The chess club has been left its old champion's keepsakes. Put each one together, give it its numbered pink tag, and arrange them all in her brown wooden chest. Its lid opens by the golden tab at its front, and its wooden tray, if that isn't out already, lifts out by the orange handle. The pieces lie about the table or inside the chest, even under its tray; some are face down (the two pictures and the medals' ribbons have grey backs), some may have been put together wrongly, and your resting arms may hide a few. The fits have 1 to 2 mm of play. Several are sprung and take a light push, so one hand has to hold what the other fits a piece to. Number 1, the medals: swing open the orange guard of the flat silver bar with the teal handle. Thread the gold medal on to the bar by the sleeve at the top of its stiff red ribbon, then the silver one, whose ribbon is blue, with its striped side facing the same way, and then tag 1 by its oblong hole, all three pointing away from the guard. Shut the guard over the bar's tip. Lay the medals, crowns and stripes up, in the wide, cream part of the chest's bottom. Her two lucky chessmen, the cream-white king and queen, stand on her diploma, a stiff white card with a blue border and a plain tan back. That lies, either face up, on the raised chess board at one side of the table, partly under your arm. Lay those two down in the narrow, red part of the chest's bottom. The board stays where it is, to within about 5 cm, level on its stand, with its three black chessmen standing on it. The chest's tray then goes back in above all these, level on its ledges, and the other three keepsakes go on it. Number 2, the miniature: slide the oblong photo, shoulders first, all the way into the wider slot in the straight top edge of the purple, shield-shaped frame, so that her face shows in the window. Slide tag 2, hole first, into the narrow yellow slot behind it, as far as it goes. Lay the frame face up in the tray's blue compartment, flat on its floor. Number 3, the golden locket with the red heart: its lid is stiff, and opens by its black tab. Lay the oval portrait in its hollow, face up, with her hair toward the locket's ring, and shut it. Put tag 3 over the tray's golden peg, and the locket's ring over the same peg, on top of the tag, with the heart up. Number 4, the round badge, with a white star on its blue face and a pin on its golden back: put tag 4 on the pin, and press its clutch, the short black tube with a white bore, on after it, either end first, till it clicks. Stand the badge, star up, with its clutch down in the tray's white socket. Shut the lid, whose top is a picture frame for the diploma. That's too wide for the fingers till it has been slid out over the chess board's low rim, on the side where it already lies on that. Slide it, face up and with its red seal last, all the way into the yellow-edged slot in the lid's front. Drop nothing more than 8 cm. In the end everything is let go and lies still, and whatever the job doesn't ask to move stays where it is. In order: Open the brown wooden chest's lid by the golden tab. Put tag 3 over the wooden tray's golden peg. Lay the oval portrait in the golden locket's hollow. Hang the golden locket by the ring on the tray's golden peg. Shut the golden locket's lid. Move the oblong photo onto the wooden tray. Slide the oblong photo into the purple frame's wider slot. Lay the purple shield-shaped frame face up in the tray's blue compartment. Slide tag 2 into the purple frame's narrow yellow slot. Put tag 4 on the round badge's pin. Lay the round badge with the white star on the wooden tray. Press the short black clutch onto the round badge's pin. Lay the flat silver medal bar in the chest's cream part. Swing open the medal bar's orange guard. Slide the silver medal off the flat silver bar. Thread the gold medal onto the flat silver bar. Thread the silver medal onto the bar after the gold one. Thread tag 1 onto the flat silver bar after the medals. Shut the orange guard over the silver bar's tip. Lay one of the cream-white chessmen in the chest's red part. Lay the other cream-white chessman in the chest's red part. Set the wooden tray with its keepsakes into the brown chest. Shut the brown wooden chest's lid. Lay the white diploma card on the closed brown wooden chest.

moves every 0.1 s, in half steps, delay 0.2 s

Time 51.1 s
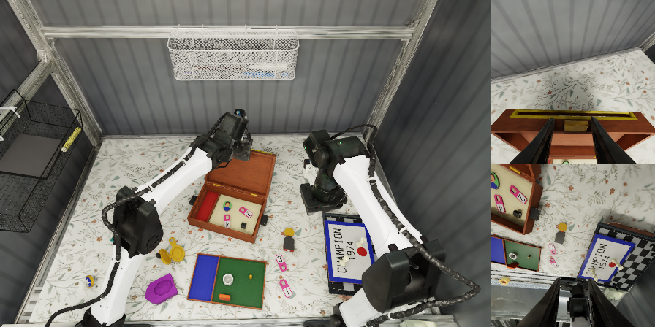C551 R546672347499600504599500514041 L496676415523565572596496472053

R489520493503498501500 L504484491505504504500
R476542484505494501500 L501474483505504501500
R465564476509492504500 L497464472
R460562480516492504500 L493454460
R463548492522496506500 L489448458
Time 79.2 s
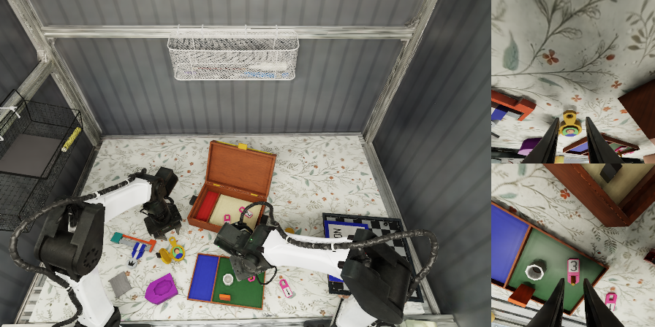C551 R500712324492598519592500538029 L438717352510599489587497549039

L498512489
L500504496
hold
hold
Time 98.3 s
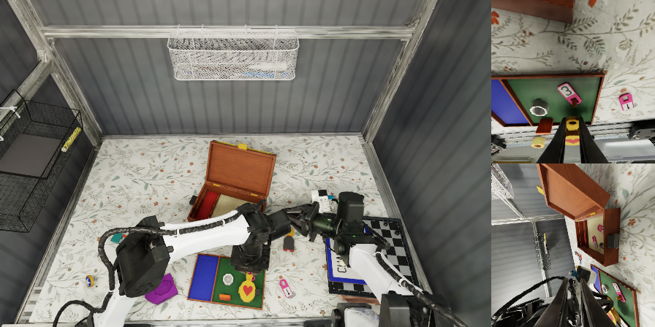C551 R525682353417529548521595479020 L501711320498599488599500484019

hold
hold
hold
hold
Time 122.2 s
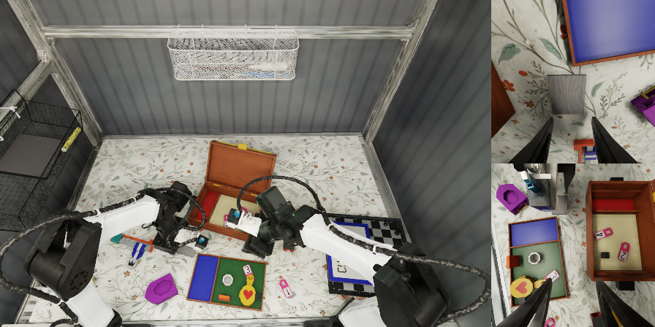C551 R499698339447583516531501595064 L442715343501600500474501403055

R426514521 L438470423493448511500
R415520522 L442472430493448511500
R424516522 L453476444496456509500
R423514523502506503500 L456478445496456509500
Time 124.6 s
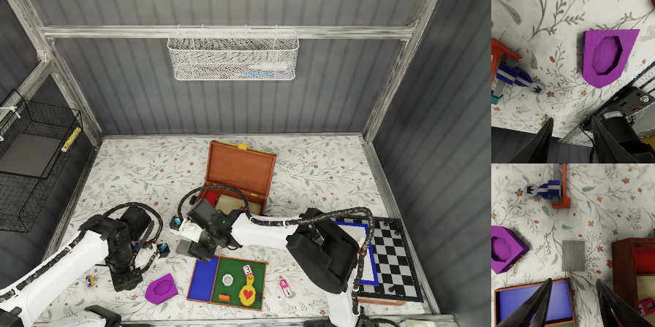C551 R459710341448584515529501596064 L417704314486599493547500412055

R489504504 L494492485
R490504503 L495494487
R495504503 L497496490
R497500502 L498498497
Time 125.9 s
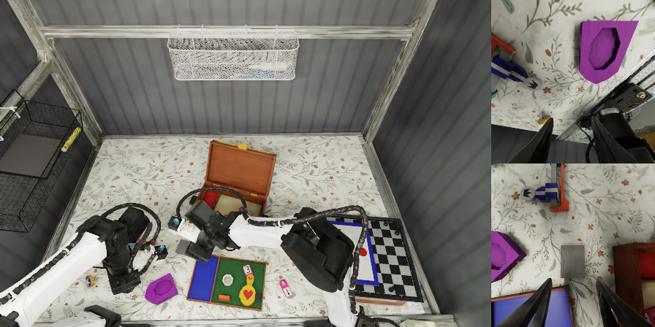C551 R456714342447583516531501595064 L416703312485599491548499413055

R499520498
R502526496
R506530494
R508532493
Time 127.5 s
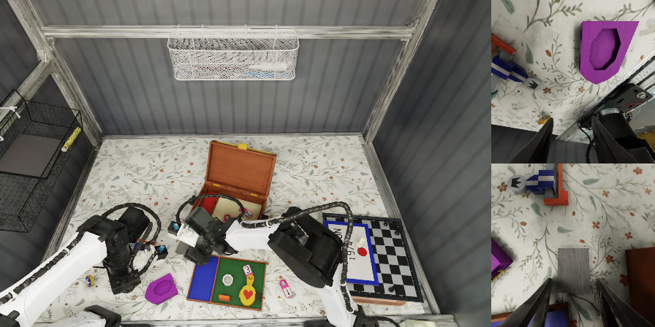C551 R455720342446582517531501595064 L416704312485599491549499413055

hold
R502502499500500500460
R502500499500500500460
R502500499500498500460
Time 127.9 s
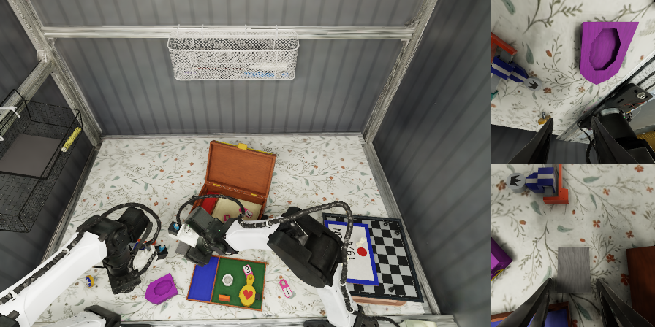C551 R455720342446582517531500595046 L416704312485599491549500413055

R502502499499498498460
R502502499499498498460
R502502499499498498460
hold
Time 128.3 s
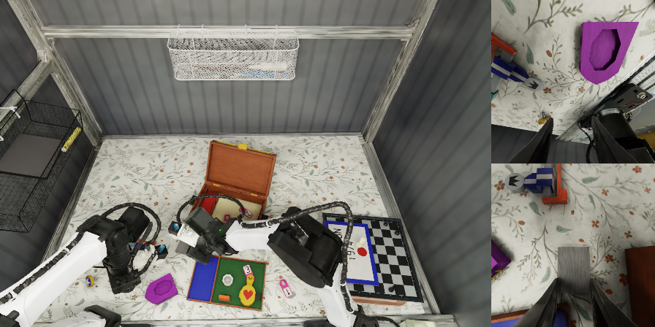C551 R455720342446582518531500595045 L416703312485599491549500413055

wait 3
R503486498 L500500500500500500525
R503470498 L500500500500500500525
R519448496492502502490 L500500500500500500513
R532426495488506507490
R552414490479510515490
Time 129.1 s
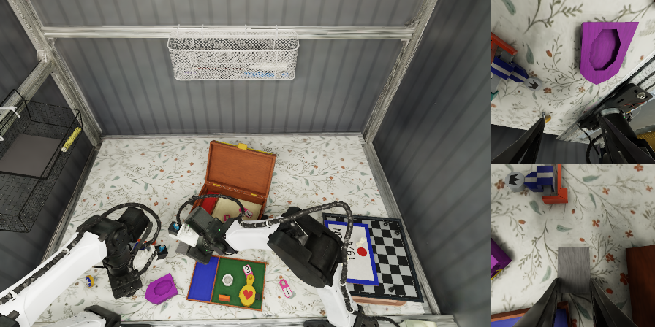C551 R455720342447583516531501595045 L416703312485599491549500413079

R566408494474516522490
R559424493476516521490
R554432489474516522490 L530506496
R552436486472514524490 L560510495
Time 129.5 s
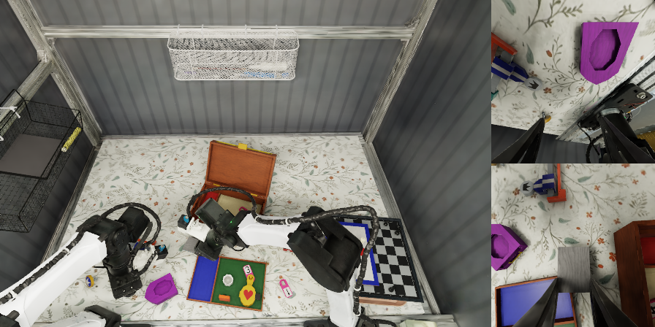C551 R465711341444582511536513592045 L416703312485599491549500413079

R548440483473512521490 L569512494
R551434488472514524490 L574514488501492497500
R549432485470516525490 L577518480502488496500
R547440481472514524490 L571514479502488496500
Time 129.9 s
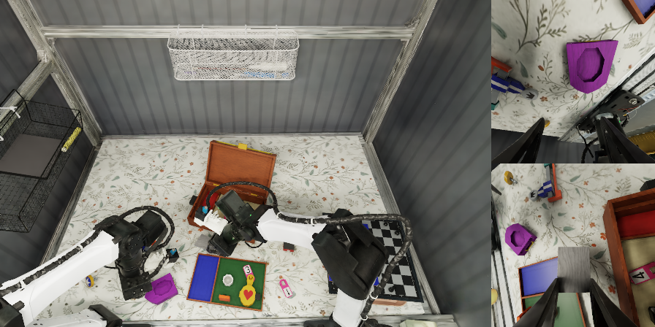C551 R474705340438579504541528587045 L425705311484598491544499410079

R552436481469516526490 L549510485502486496500
R555432479465516528490 L524504493501486497500
R561430478459518529490 L508502498502488499500
R559430474457518530490 L505500497500492500500
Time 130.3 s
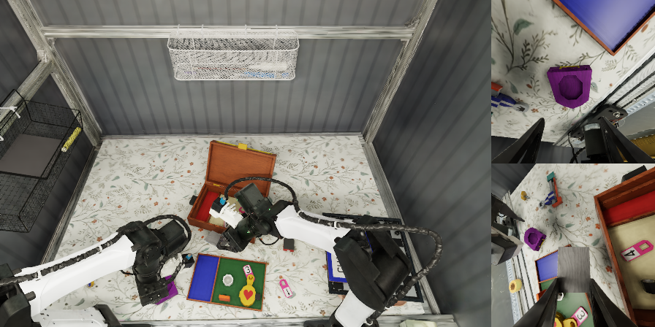C551 R483699339432573499546544577045 L433707309485598492546500411079

R553434471456516531490 L502502496
R548438467454516532490 L502502496
R542440466454516532490 L502502496
R538440466454516532490 L501502497
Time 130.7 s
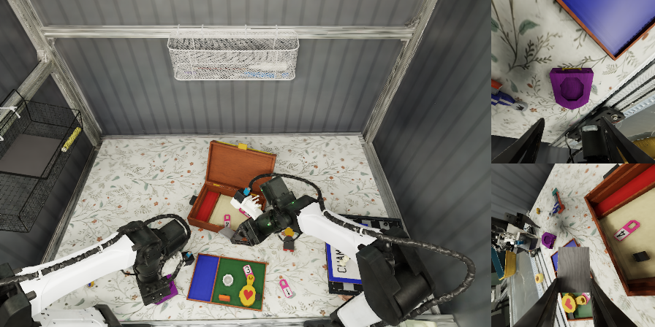C551 R493692338423563495548564561045 L434707309485599492549500413079

R532442467456516531490 L501500497
R527444468454516532490
R521448469454516532490
R518450471454518532490
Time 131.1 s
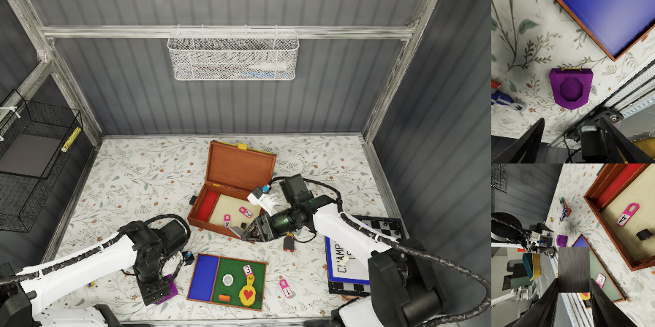C551 R499686336415552492544580540045 L434707309485599491550500413079

R511452472457518533490
R507450477457518533490
R501450483459518533490
R500450488462518534490
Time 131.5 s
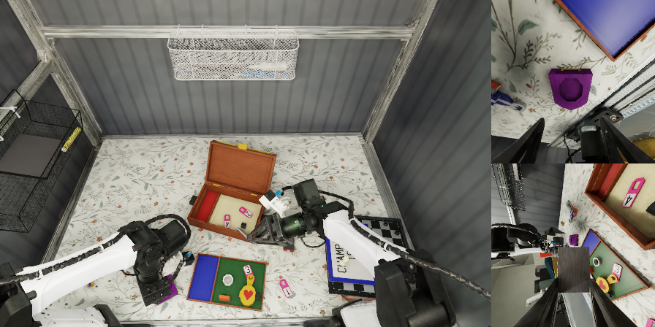C551 R502683332408539491538592514045 L434707309485599491550500413079

R498456492474514527490
R495454496476514526490
R495452499475516529490
R494456494469518530490
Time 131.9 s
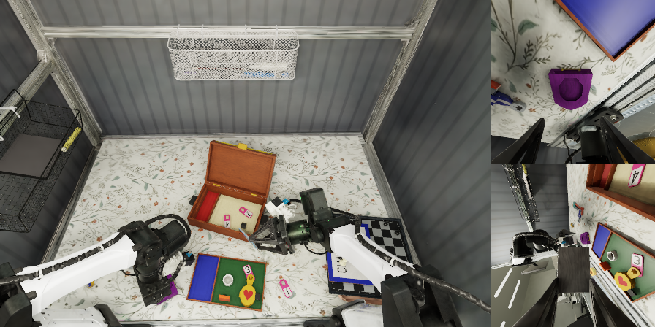C551 R502680330404528494528596493045 L434707309485599491550500413079

R491452493467518531490
R491450501480512526490
R493450504496506521490
R494454506506502515490
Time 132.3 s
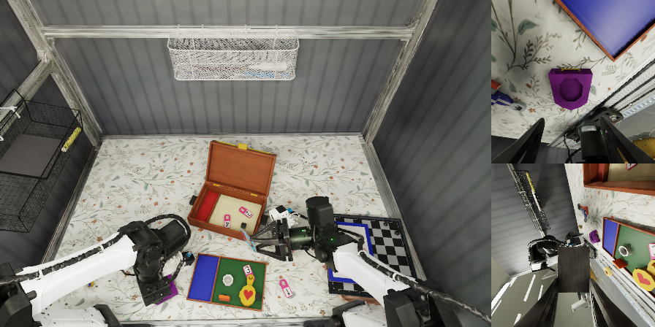C551 R502680329401517500516594470045 L434707309485599491550500413079

R496464500511500510490
R498474497509498507490
R499478494510498506490
R499482494509498504490
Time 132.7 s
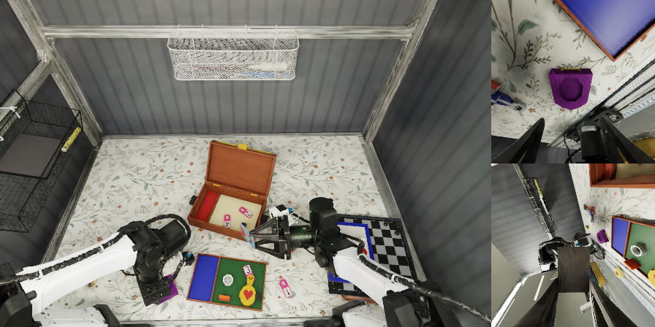C551 R502676330401513502512594469045 L434707309485599491550500413079

R500488496506498503490
R499496498
hold
hold
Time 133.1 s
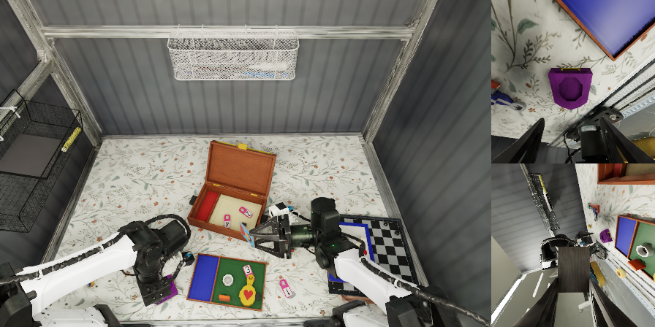C551 R501673329401510501510596473045 L434707309485598491550500413079

R501504502
hold
R501504502
hold
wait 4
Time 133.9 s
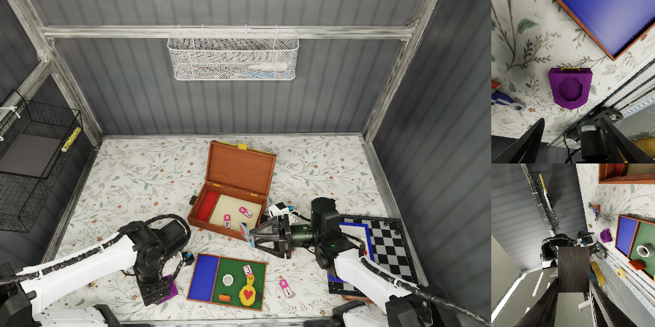C551 R501674329401510501510596473045 L434707309485598491550500413079

L497516499
L494530501
L493542500
L491546501
L495538503
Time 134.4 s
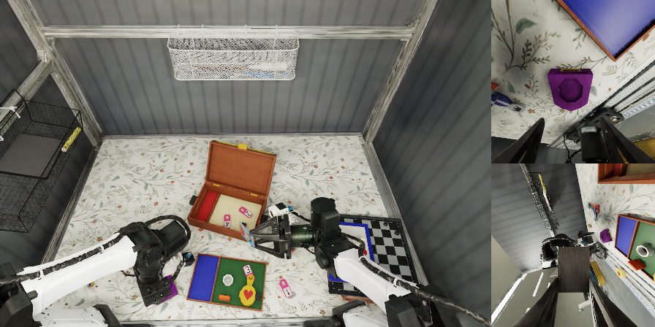C551 R501674329401511501510596472045 L433709308485598491549500413079

L499534505
L500530507
L498530504
L498530504
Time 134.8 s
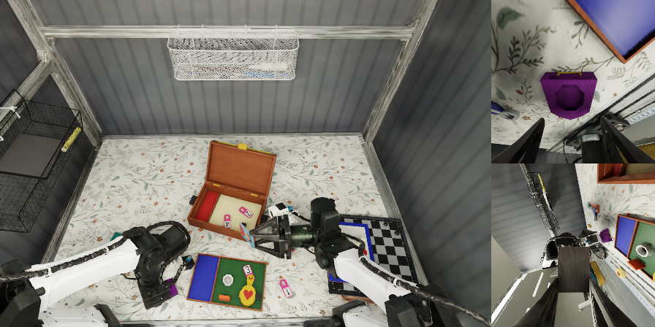C551 R501674329401511501510596472045 L433713308485598491549500413079

L497530502
L497528502
L497522502
L497516502
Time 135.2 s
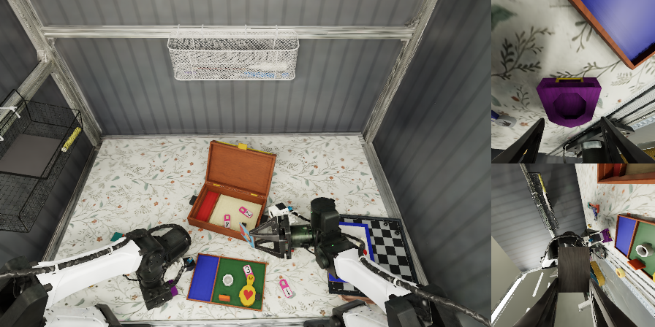C551 R501674329401511501510596472045 L433716308485598491549500413079

L496514500
L495512499
L494512497
L494512497
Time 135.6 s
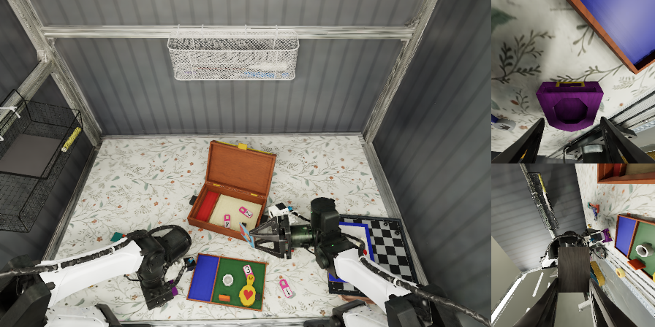C551 R501674329401511501510596472045 L433717309486599492549500413079

L495510499
L497506499
hold
hold
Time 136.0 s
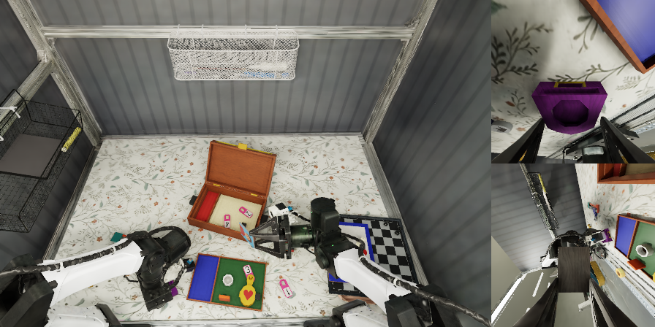C551 R501674329401511501510596472045 L433718308485598491549499413079

L500500500500502500460
L500500500500502500460
L500500500500500500460
L500500500498500501460
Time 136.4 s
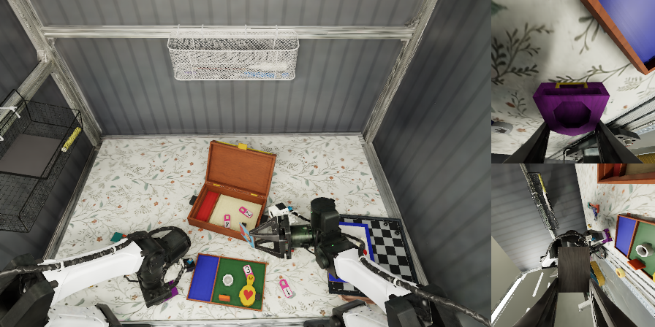C551 R501674329401511501510596472045 L433719309485599491549500413061

L500500500498500501460
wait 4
R482496497490500499490 L500484500
R465492495477500497490 L500468500
R468492498480500498490 L507452508506504499490
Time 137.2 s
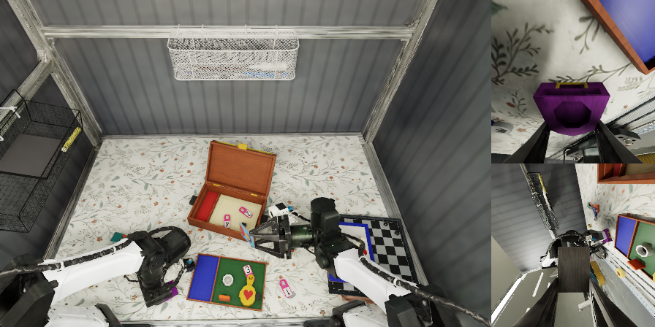C551 R501674329401511501510595472045 L433719309485599491549500413061

R482490508487506498490 L516438516513508495490
R495490515496508500490 L528442528523516488490
R496490514498508501490 L533452536531522486490
R497490511 L537462543537524485490
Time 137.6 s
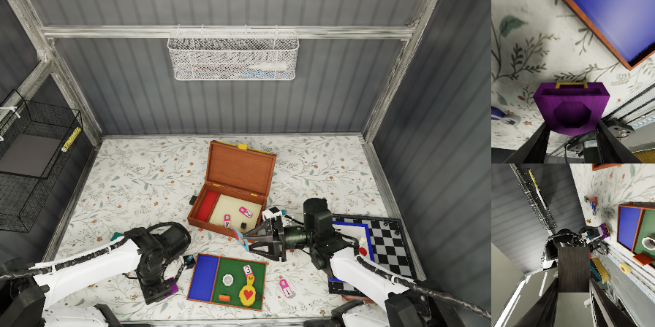C551 R497674327401512497512592463045 L435712311488599496547502412061

R497490511 L542464552543526482490
R498492508 L549464559546526480490
R499494505 L551464563548526479490
R498494504 L552466564548526479490
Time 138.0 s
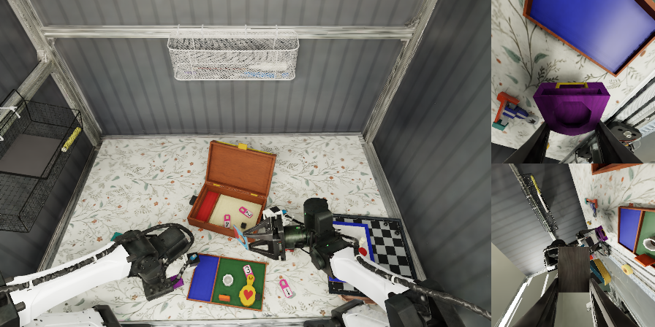C551 R497674329401512500511592462045 L440708315496599512536513407061

R498496501 L554468563550526478490
L557466564551528477490
L559462565553528476490
L561456568554528473490
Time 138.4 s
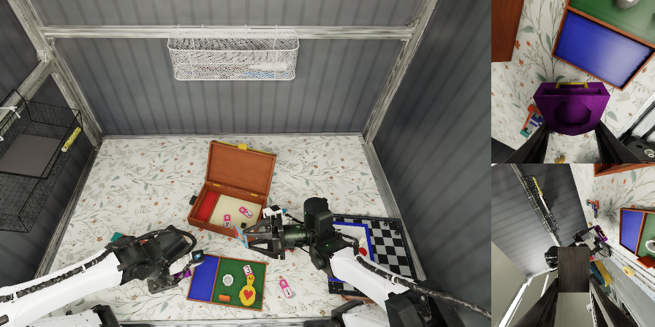C551 R497673329401512500511592463045 L445706321506595530524528407061

L565452571553528471490
L568446571554528470490
L571442572556528469490
L571438572557528466490
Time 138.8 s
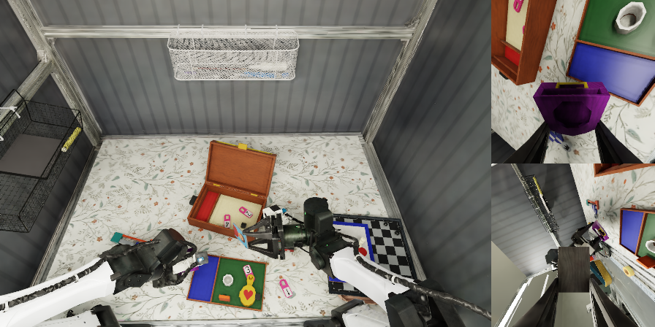C551 R497673329401512500511592463045 L451704328520587545513543411061

L572432574559526465490
L574426575557528464490
L580420571558530461490
L580418571560530460490
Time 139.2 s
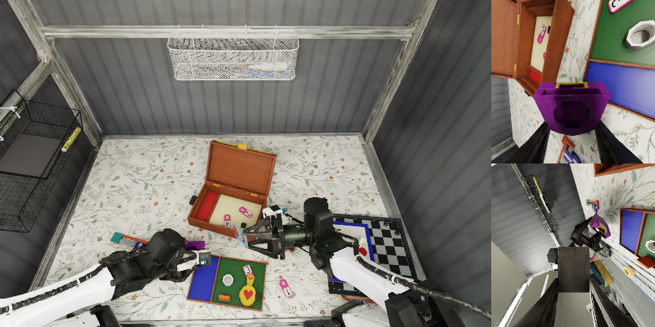C551 R497673329401512500511592463045 L456703335533575557505559419061

L580416569559532458490
L582408568561532457490
L582398568562532456490
L584390564564534455490
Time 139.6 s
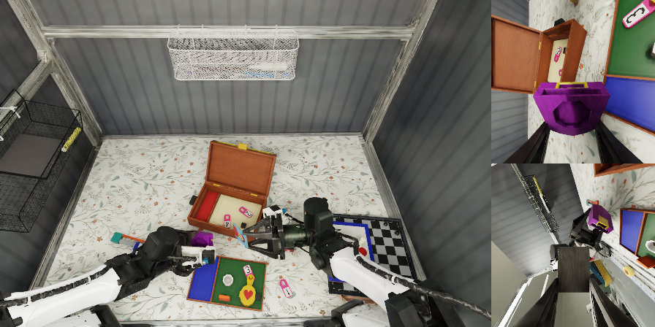C551 R497673329401512500511592463045 L463702343547562563501571430061

L581386562566534454490
L576384557566534454490
L569382550564532455490
L559382537559528458490
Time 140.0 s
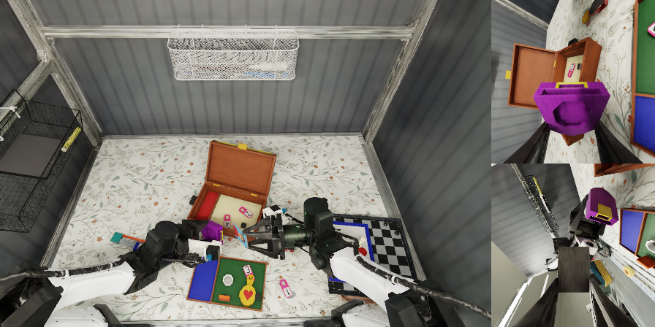C551 R497673329401512500511592463045 L471701351561545565500582443061

R495504508 L547386524549522464490
R490506515 L534392515540514469490
R488508519 L525402511533510473490
R488504519 L521416511526506478490
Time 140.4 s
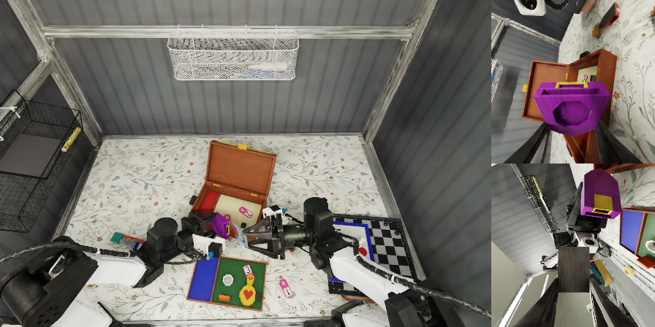C551 R497674330401512500511592462045 L476697354571531563502589454061

R490502518 L518424510523504480490
R488500519 L515428510521504481490
R489502521 L515432510519502482490
R491502519 L512440509518502483490
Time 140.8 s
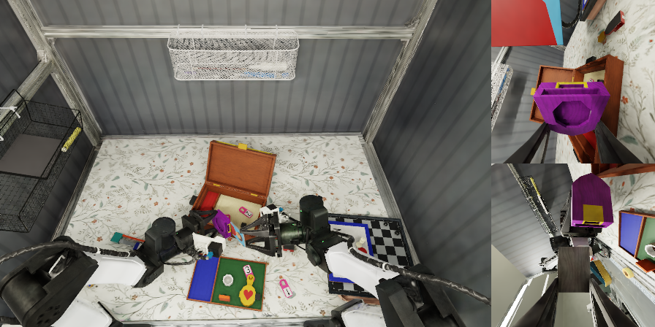C551 R495675332401512499512592462045 L477694354573527563504590458061

R495500515 L510450508513500487490
R496498509 L505466504508500490490
R497496506 L501480502503500494490
R497498506 L500496500
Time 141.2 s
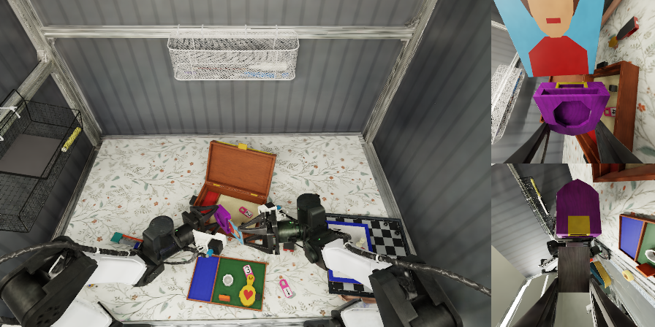C551 R494676333401512499511592463045 L479687356575517564509593464061

R498498508 L500504500
R500498507 L500508500
R500500504 L498508501
L498508501
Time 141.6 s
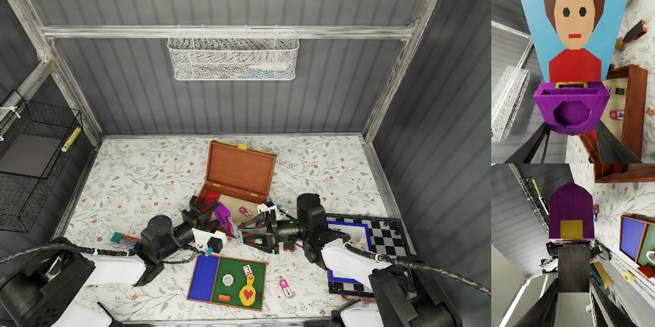C551 R494675334401512500511592463045 L479685356575515564511593465061

L498508501
L500508500
L498508501
L498508501
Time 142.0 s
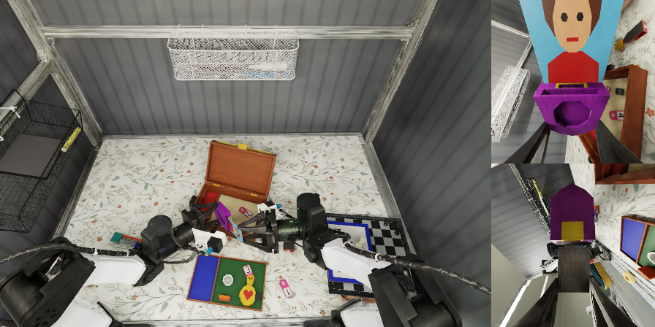C551 R494675334401512500511592463045 L479686356575516564511593465061

L498508501
L499508498
L499508498
L499506498
L499506498
L499506498
L499506498
L500506500
L500504500
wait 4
R496504500502504499490
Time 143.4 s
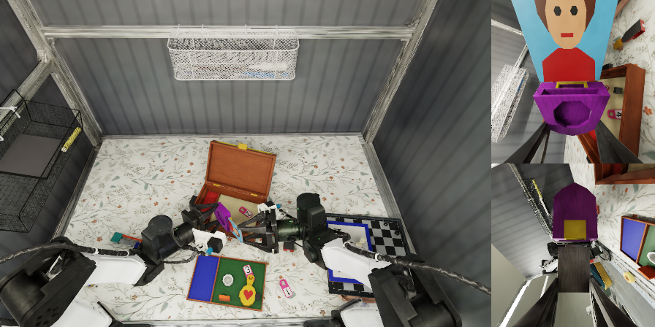C551 R494675334401512500511592463045 L479686356575517564510593464061

R492506502502508499490
R490508506502506499490
R491510508
R494510506
R497506502
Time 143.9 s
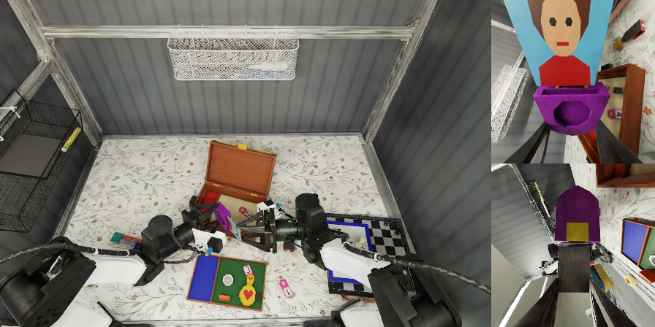C551 R493676335401512502510593464045 L479686356575517564510593464061

hold
R498498497
R498498497
R498498497
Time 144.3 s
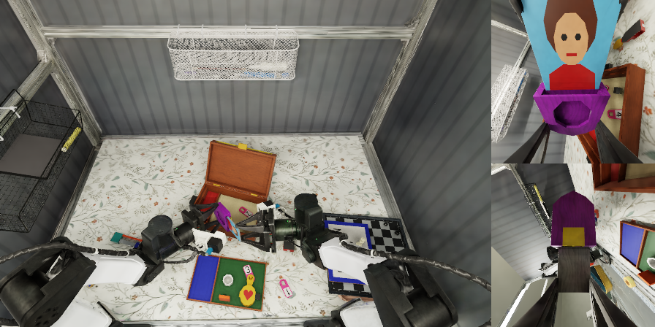C551 R493677336401512503510592463045 L479686356575517564510593464061

hold
hold
hold
hold
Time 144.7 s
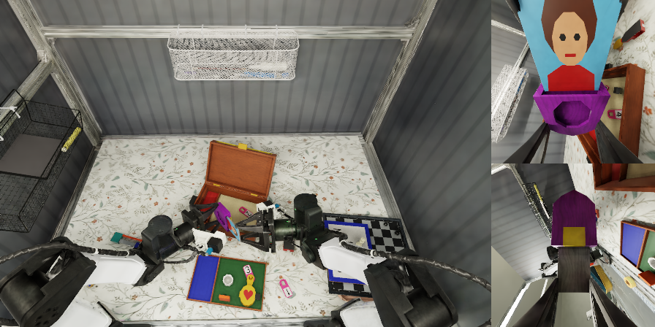C551 R492677336401512503510593463045 L479686356575517564510593464061

R501500495499498503490
R503498489499496503490
R500500493
R498502497
hold
